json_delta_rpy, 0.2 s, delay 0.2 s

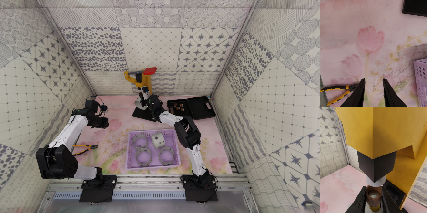R 530 72 244, 81 58 -4, 58 -81 1, 27. L 318 316 154, 32 -6 -95, -14 -99 1, 32. Camera -118 -60 895, 63 -1 -78, 0 -100 1

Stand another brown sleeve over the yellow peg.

{"right": {"grip": 0.00}}
